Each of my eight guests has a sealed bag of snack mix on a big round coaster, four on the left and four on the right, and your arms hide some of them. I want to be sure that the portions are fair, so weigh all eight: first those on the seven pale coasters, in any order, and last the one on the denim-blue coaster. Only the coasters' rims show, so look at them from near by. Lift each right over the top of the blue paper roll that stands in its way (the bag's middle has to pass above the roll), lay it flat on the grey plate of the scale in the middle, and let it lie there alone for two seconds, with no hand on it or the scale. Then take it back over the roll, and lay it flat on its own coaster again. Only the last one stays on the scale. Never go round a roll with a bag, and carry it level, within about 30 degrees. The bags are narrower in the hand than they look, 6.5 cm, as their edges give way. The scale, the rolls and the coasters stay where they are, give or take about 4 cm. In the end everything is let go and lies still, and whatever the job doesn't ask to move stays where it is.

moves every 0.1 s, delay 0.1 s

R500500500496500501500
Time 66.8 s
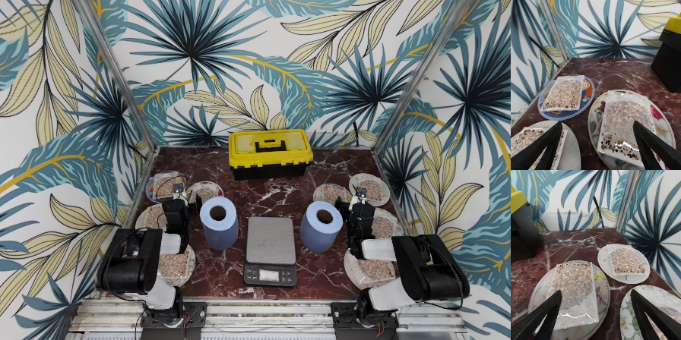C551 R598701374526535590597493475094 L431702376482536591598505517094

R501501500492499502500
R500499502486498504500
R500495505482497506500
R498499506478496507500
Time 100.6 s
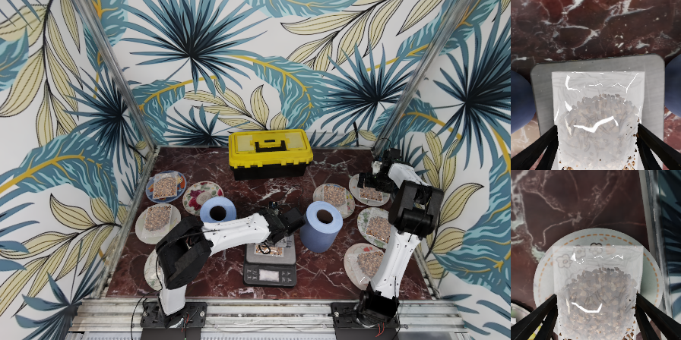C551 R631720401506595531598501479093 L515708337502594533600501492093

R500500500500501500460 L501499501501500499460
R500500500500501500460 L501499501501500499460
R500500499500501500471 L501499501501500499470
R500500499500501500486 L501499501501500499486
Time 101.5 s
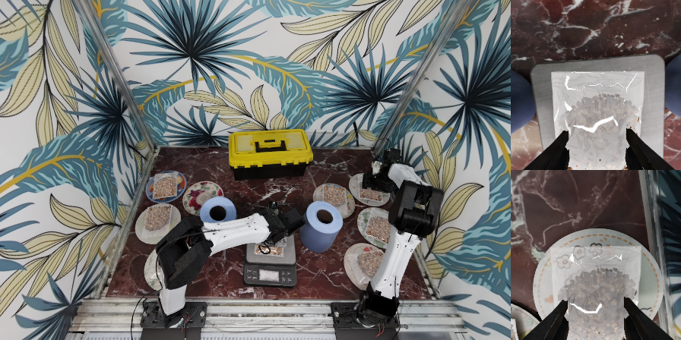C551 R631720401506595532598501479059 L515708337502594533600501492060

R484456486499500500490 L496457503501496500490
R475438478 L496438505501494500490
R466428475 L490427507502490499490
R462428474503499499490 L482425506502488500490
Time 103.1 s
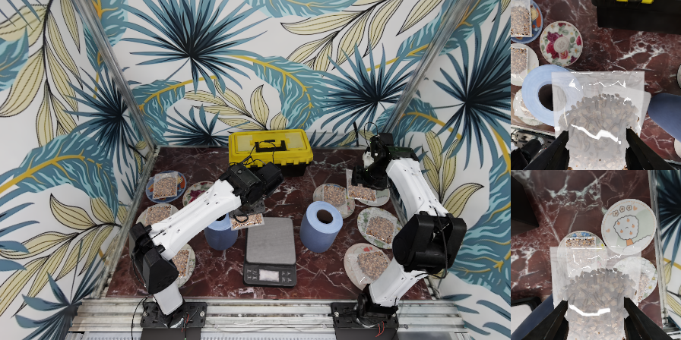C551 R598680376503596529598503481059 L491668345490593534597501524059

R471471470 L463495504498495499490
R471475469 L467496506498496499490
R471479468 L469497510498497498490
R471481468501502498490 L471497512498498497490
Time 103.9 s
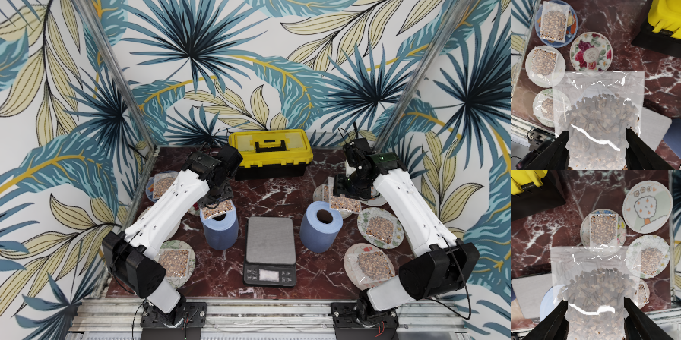C551 R576670359503596528599502484059 L466667353484594530592503540059

R471488474503504497490 L485496530499499496490
R471489476504504498490 L485498531498499497490
R471490478504505498490 L486500532499498497490
R471490480504505498490 L487501532499498497490
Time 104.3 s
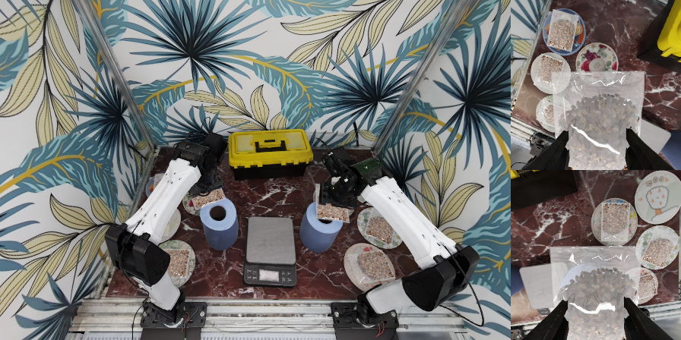C551 R562670350504596529599500486059 L457667364483594528589503546059

R470490483504505498490 L487504531499498497490
R469490486504505497490 L488506532499498497490
R467490491504504497490 L489512531500497497490
R465491494504504498490 L490516530500496497490
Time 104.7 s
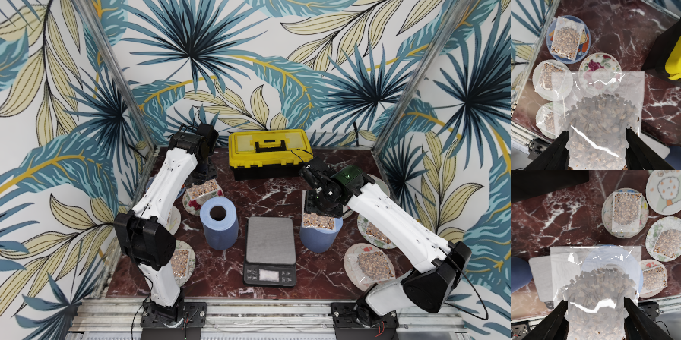C551 R551670344505596529599499486059 L451669372481595526586503550059

R466493495504504498490 L492521527501496497490
R466494494505504498490 L493523527502495497490
R466497494505504498490 L495527525502495497490
R465500495505503498490 L496533522501494497490
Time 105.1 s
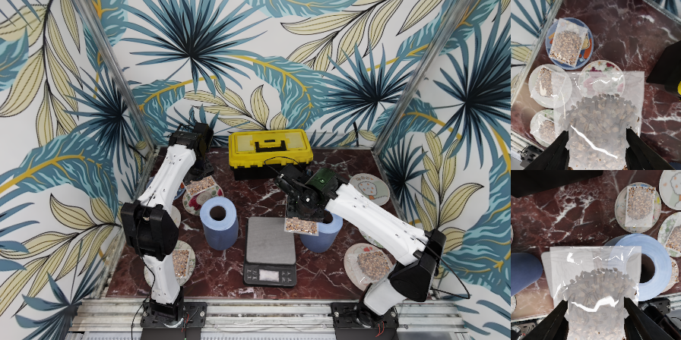C551 R536671340507595530599498486059 L447676380480595525583503555059

R467505496505503499490 L497539518501493498490
R468509496505503499490 L498540517502493498490
R471515497505503500490 L499539515503492498490
R472519500505503500490 L499537516504492499490
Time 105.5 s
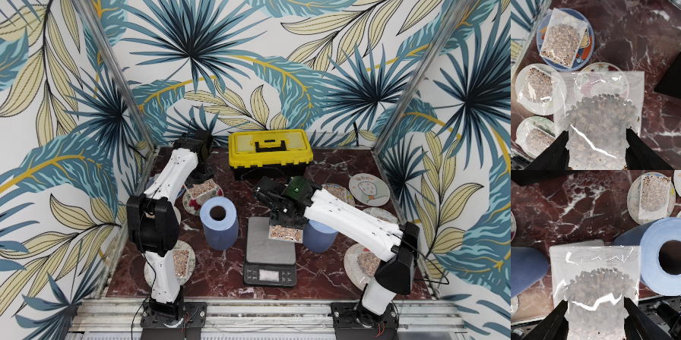C551 R525677336509595529599496485059 L446689382479595522580504560059

R477525502505502501490 L499538515504491499490
R482532503504502500490 L499538514503491500490
R487536504504502501490 L499539512503492500490
R488536506504501502490 L500539511503493500490
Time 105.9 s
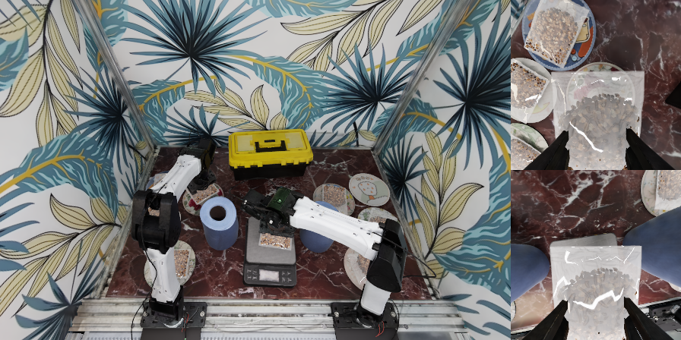C551 R520688335509595529599495484059 L445700384477595522576503565059

R489533507505501502490 L500537509503494500490
R489528507505500502490 L501532510503495500490
R489522507505500503490 L502527509503496500490
R492512506504500502490 L502518508503497499490
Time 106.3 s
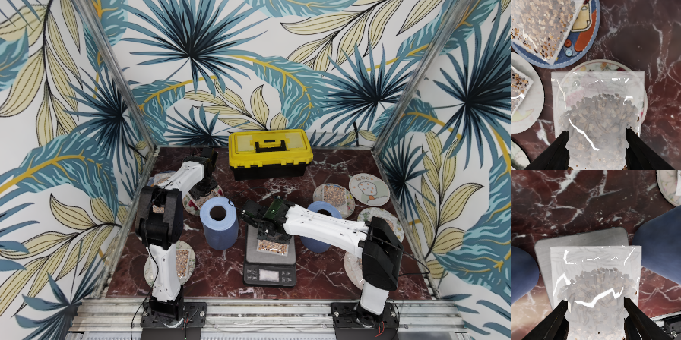C551 R519700335509595529598496483059 L445711385476595522572502569059

R493509506504500502490 L501516506502497499490
R494508506504499501490 L501515505
R497510504503499500490 L501516504
R497509504 L501516502
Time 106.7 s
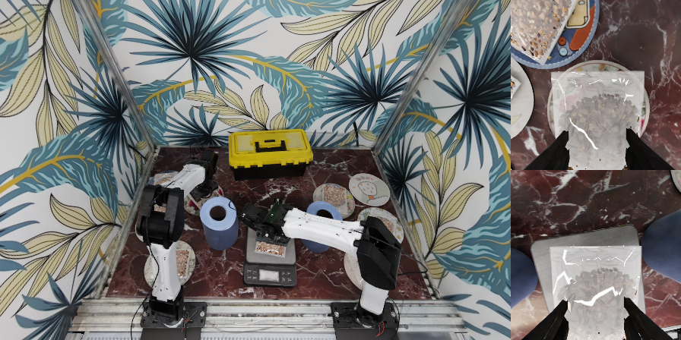C551 R518704336507595530598498482059 L445714386476594524571500570059

R497507504 L501515502
R497507504 L501514502
R498507504 L501514501
R499507503 L501514501
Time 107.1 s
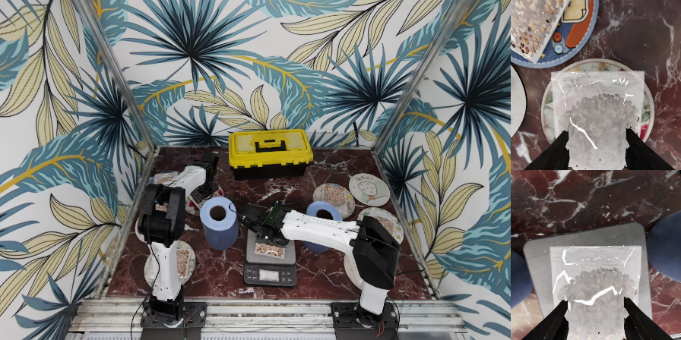C551 R518707336507595531598499482059 L445717386476594524571500570059

R499504503 L501512500
R499501503 L501509501
R499499504 L501507500
R499499503 L501506501
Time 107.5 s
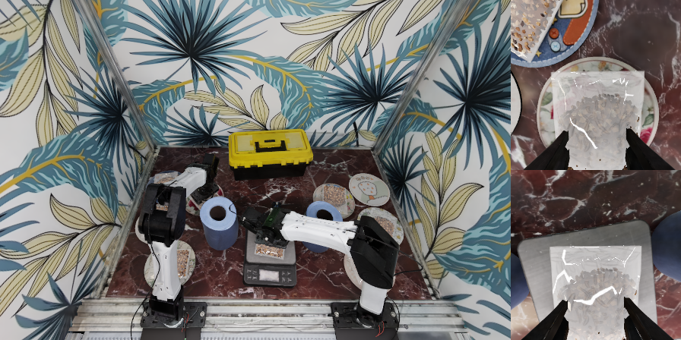C551 R517708336506595531598499482059 L445718386476594524571500570059

R500498503 L501506500
R500499503 L501506500
R500499503 L500505500
R500499502 L500503501
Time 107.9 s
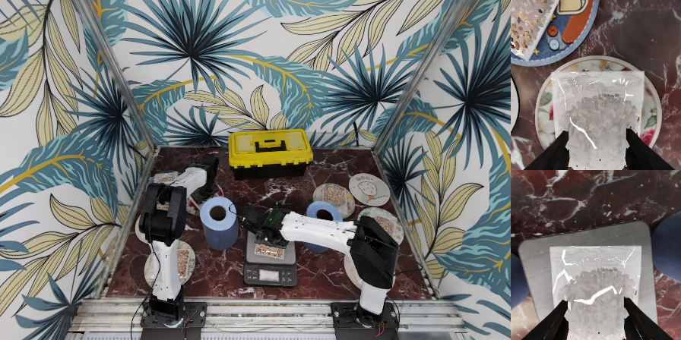C551 R517708336507595532598499482059 L445719386476594523571501570059

R500499502
hold
hold
hold
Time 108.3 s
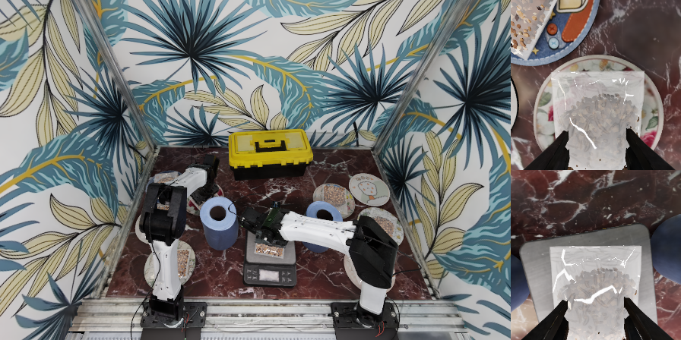C551 R517708337507594533598498483059 L445720386476594523571501571059

hold
R500499499499500500536 L501499501501499500536
R500499499500500500536 L501499501501499500536
R499488499499500500523 L501486500501499500524
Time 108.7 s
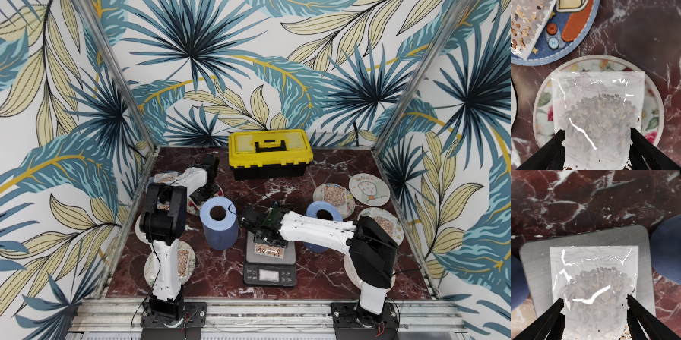C551 R517708337508594533599498483093 L445720386476594523570501571092

R500477499 L500473499
R500457499 L499457490503494498500
R502444497 L498445479504489497500
R505456495 L490450467503486497500
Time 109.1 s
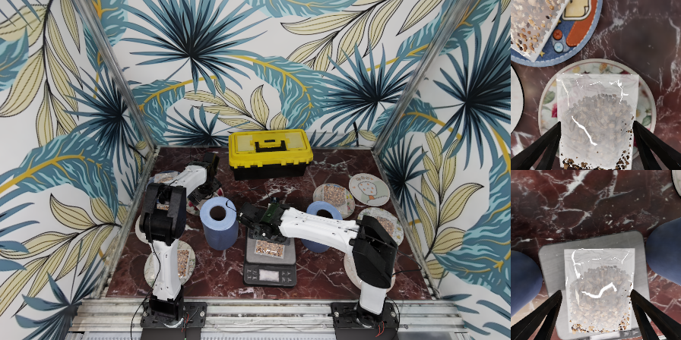C551 R515699338507594534599499483093 L445714386476594523567499575093

R508472494 L483461460502486497500
R511489492 L477481454498488499500
R508493493 L473494451495489500500
R504492495 L473497454495490501500
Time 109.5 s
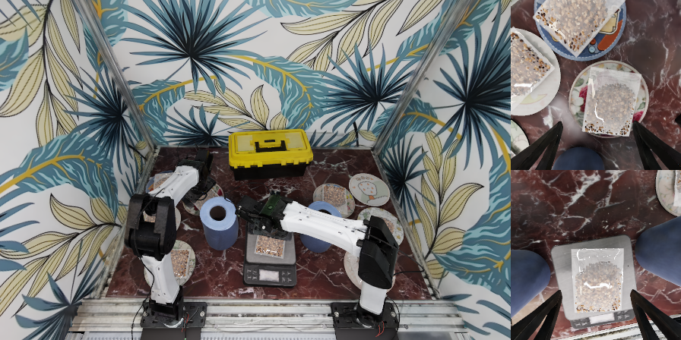C551 R516694338509594532598497483093 L440705375475594521557497582093

R503492496 L474495456497491501500
R502492497 L476494456498491501500
R501494497 L477494455498490501500
R500498498 L480494454499489501500
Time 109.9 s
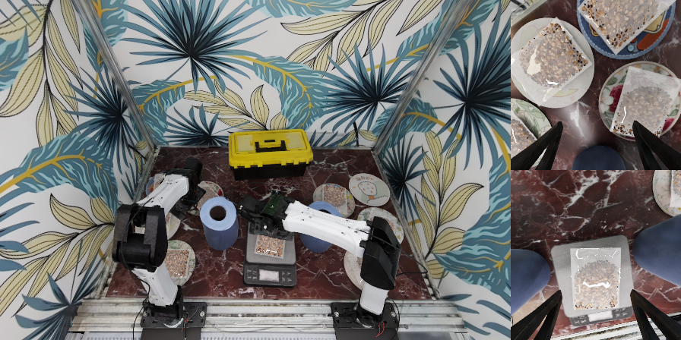C551 R517691338507594533598498483093 L432705363472595515548500588093

R500502498 L483495453500488501500
R500504498 L487495451500486501500
R500504498 L490495450501485501500
R500503499 L493496449501483501500
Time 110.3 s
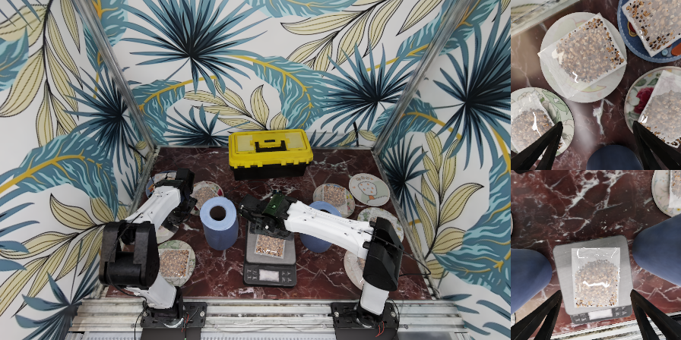C551 R517691337507594533599499483093 L428705352470595512538500592093

R499502499 L495497448501481500500
L496497447500479500500
L498498446499479500500
L499499459498484501500
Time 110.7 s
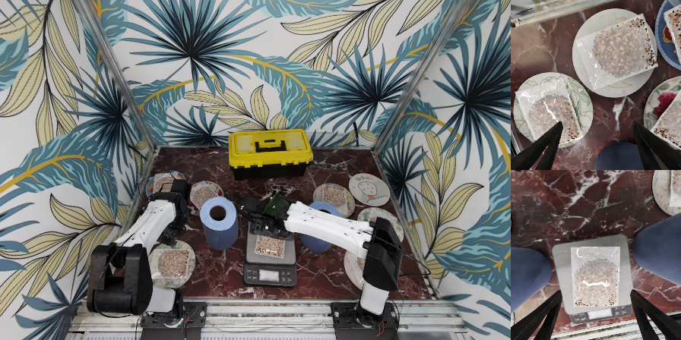C551 R517691337507594533599498483093 L427704339468594510521497598093

L498500460497486501500
L499501462496488501500
L499501460496489501500
L500500468496493501500
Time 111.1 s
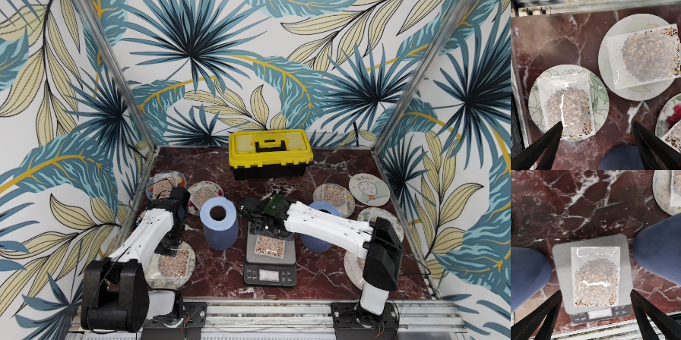C551 R517691337507594533599498483093 L426704329467594504504497600093

L499500471497495501500
L498501472496497501500
L498501472496498501500
L498500474496498501500
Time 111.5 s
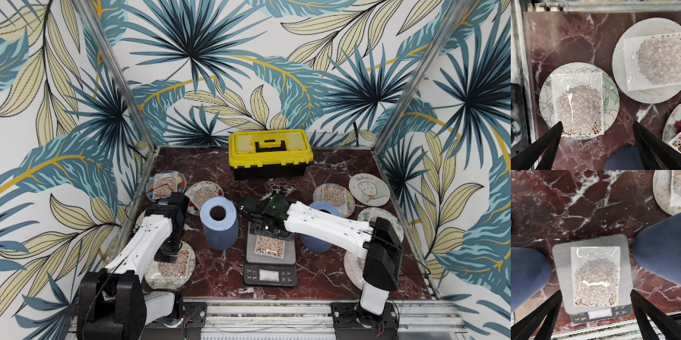C551 R517691337507594533599498483093 L426704324466594502499497600093

L498501476496499501500
L498501476496499501500
L498501476496499500500
L498501477496499500500
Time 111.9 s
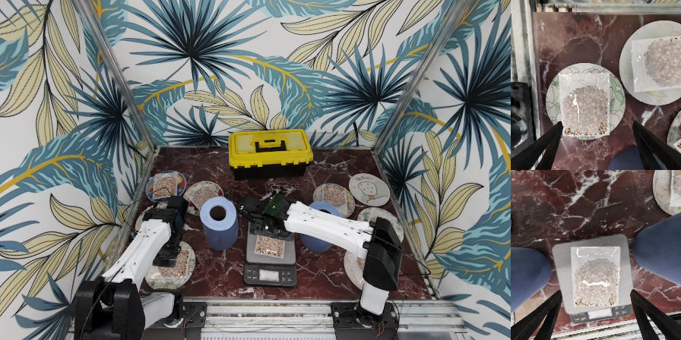C551 R517691337507594533599498483093 L425703321466594502498497600093

L498501480496500500500
L499502483496500500500
L499502485496500500500
L499502485496500500500
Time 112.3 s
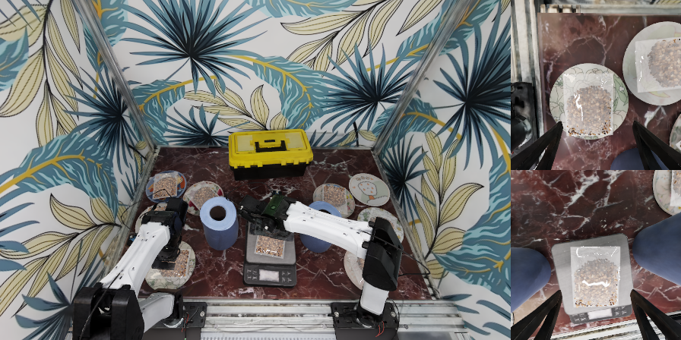C551 R517692337507594532599498483093 L425703320466594502498497600093

L499502485496500500500
L499502485496500500500
L500502488497500500500
L500501492
L500501496
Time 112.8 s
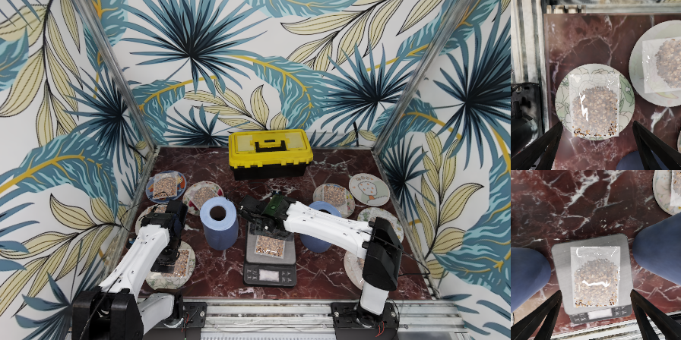C551 R517692337507594532599498483093 L425704317466594499498500600093

hold
hold
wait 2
R500513501 L499512500
R500523501 L498523499500499500500
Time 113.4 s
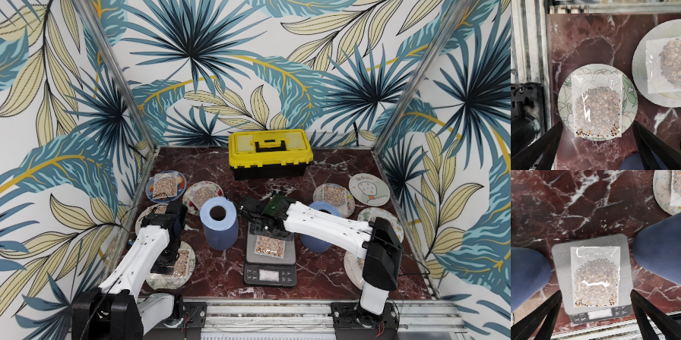C551 R517692337507594532599498483093 L425704316466594498498501600093

R500531500 L498528500
R499523501 L499519506
R496518503 L500515510504500500500
R496515504502499503500 L500514511504500500500
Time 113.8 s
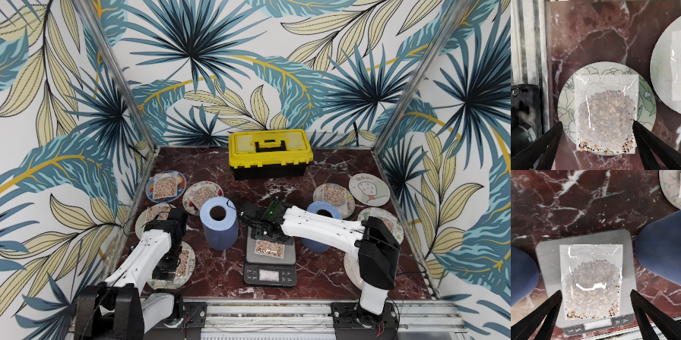C551 R518700336510595531598496483093 L425711313466594495496504600093

R497516503 L500516508503500500500
R498515502 L500514508
R498512503 L500511509503500500500
R498512503 L499510508503500500500
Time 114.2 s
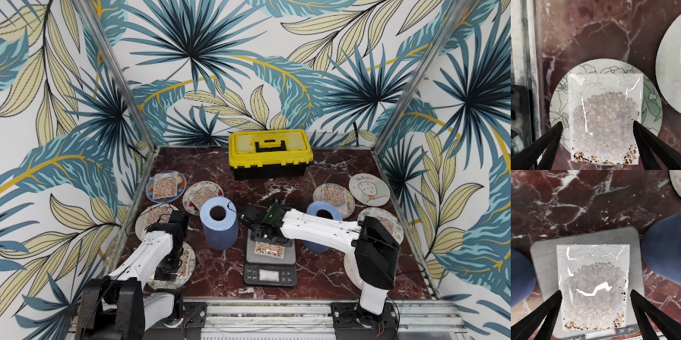C551 R517704336508594532599498483093 L425716314466594496496503600093

R499512502 L499510507
R500512502 L499510506
R500511501 L500509507
R501507501 L500506507
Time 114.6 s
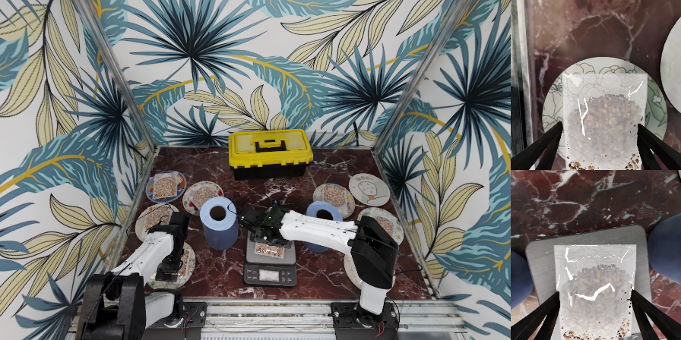C551 R517707336507594532599498483093 L424719314466594496496502600093

R501505501 L500503506
R501503501 L500501505
R501503501 L500501504
R502503501 L500501504
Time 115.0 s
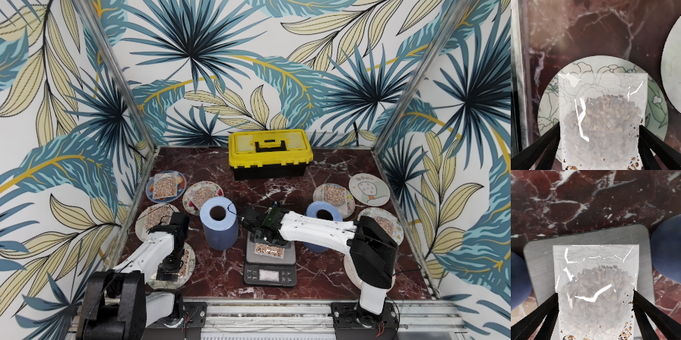C551 R517707337507594533599498483093 L424719314466594497496502600093

R502503501 L500501504
R502503501 L500501503
L500501502
hold
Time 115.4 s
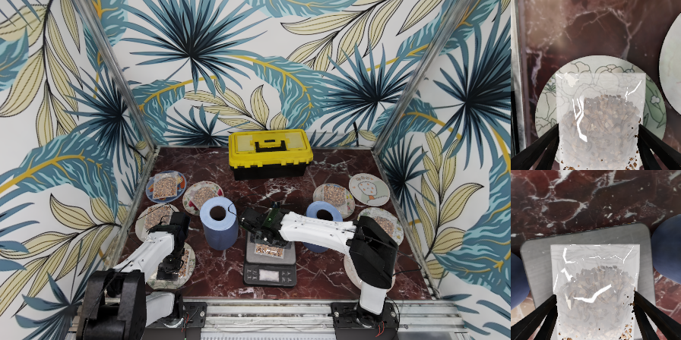C551 R517708336507594533599498484093 L425720315466594498495501600093

hold
hold
hold
R500500499500500500460 L500500500500500500460
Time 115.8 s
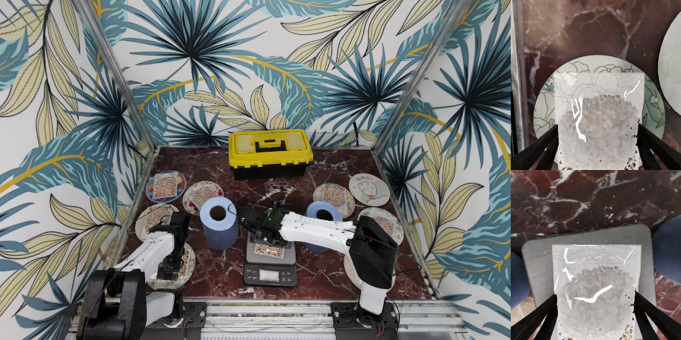C551 R517708337507594533599498484093 L425720315466594498495500600093

R500500499500501500460 L500500500500500500460
R501500499500501500471 L500500500500500500470
R502500499499501499486 L500500500500500500486
R502500499499501499487 L500500500500500500487
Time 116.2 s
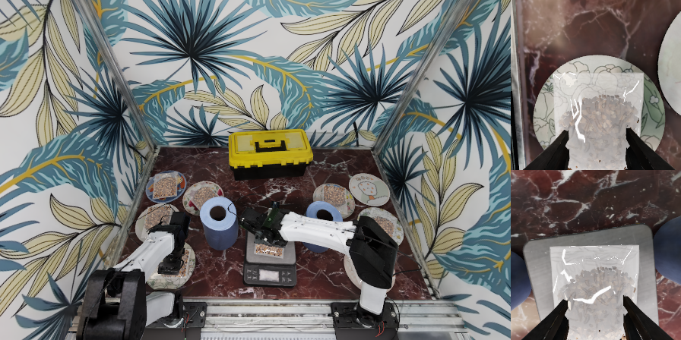C551 R517708337506594533599499484059 L425720316466594498495500600060

R501500499500501499487 L500500500500500500487
R500500500500500500487 L500500500500500500487
R501487501 L500488500500501500490
R502474502 L501477500500502500490
R503450504501499499490 L504458502501508499490
R502430508502498500490 L508442506502513499490
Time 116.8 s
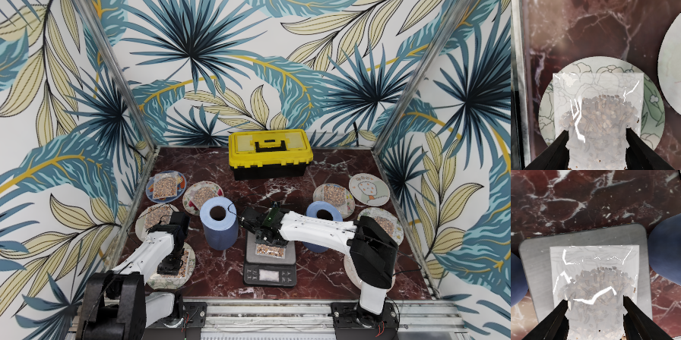C551 R518706336509594532599496484059 L424717315466594498496501600060

R511419510503497500490 L512438505501519498490
R523417509503496499490 L514442500499522497490
R540427506502496497490 L515449497497523497490
R548435505501496497490 L518452497497524496490
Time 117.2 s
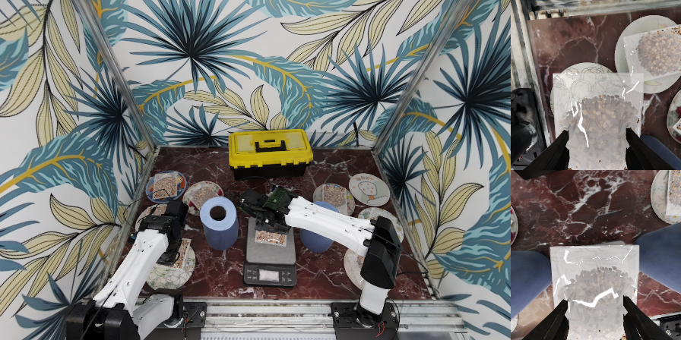C551 R520683341507594533599498485059 L428697320468594511516494599060

R550450503501497498490 L520454501498525496490
R546461502501497499490 L521455503500524496490
R530472500502496501490 L516467501500518496490
R528479500501496502490 L519469504500517496490
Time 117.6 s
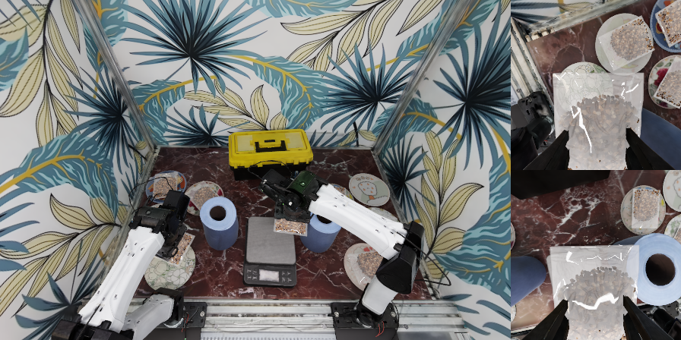C551 R535671343510594533599495484059 L433684322473594518538493592060

R530484501500496502490 L522468507500518496490
R525487500500497502490 L521471508501516496490
R529485503502497503490 L523473512502515497490
R532486504502497503490 L525477513501515498490
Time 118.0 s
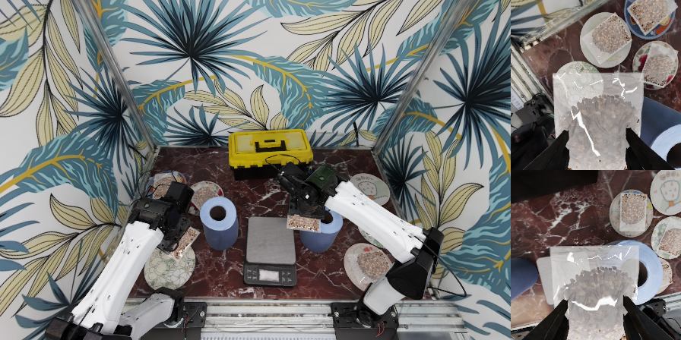C551 R544670344511595531599494484059 L438676324477595522551493586060

R537488506502497504490 L531478518501516499490
R539487511503497505490 L532481522501515500490
R536489512503496505490 L532486522501513501490
R533491514503495505490 L531488522501511502490
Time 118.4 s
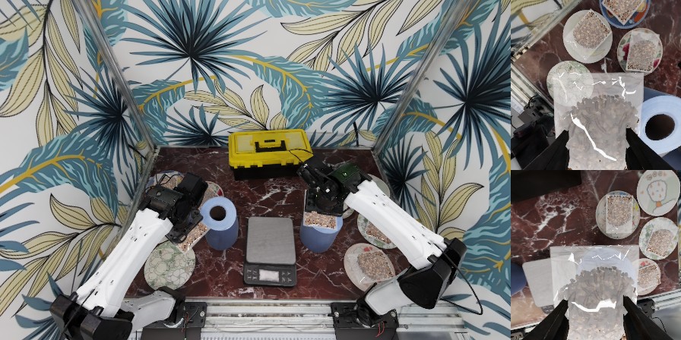C551 R558669346510595528598495482059 L448672330480595523565495576060

R531493517503494505490 L531490522502510502490
R530493519504494505490 L531490522502509502490
R529493522505493505490 L532491522503508502490
R528493524505493505490 L533491521503508501490
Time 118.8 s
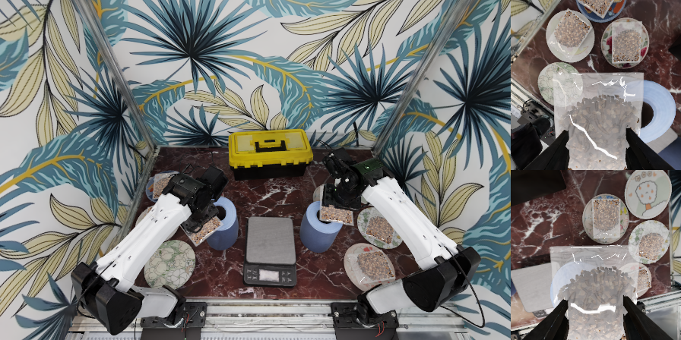C551 R570670350509596526598496480059 L457672336479595524573499568060

R527493526505493504490 L534491519504507501490
R526494528505493504490 L535490517504507500490
R525496532505493503490 L536489515505507500490
R524496536506493503490 L536489513505507499490
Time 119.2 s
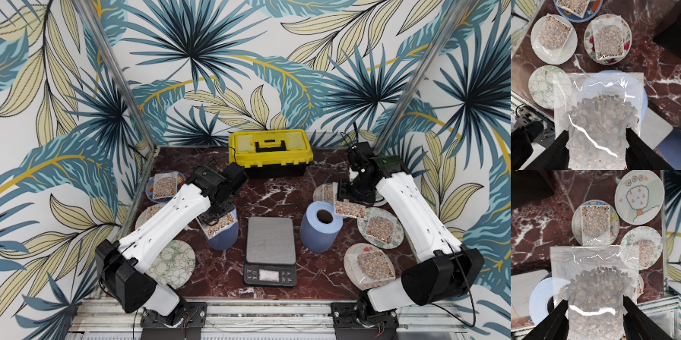C551 R582671355507597524598498480059 L468672341480594526580501560060

R524496538508493503490 L536489510505507499490
R524497538508493503490 L537489508505507498490
R524499538508494502490 L537490506505508498490
R524501539508494502490 L538491505505508499490
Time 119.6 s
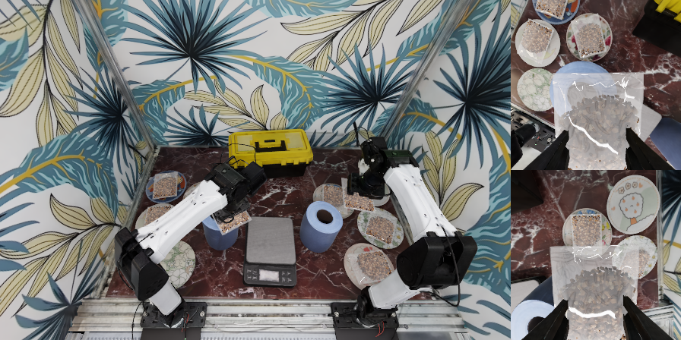C551 R593675364505597522598500481059 L482671344483594531587500550059

R523504539509495501490 L538492503505508499490
R524506539509495501490 L539493502505507499490
R523508539510495500490 L538497500504507500490
R523509539510496500490 L537499499504507500490
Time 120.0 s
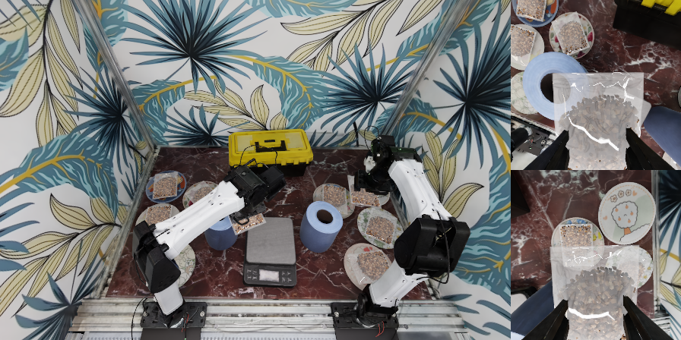C551 R603682372504598521598500482059 L494671343485593534592500540059

R523510539511496500490 L535504497502507501490
R523512539511496500490 L534507496502507502490
R523513539511496499490 L532511496501506501490
R523514539510497499490 L530515495501507501490
